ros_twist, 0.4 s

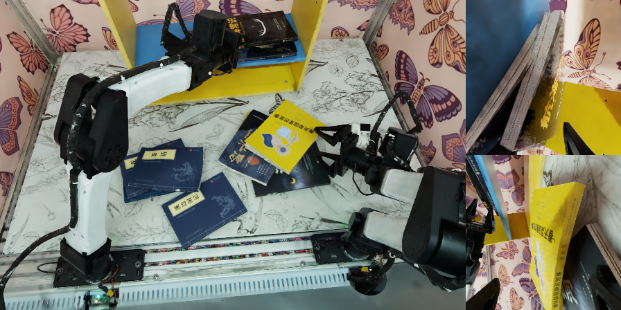R 255 -257 76, 70 65 -31, -25 -19 -95, 92. L 524 -62 186, 78 -48 -40, 34 -21 92, 46. Camera -115 2 710, 49 -4 -87, -8 -100 0

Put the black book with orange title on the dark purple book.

right_twist: {linear: {x: 0.001, y: 0.000, z: 0.001}, angular: {x: 0.00, y: 0.00, z: 0.00}}
right_gripper: {position: 0.093}
left_twist: {linear: {x: -0.001, y: 0.000, z: 0.003}, angular: {x: 0.00, y: 0.00, z: -0.01}}
left_gripper: {position: 0.047}
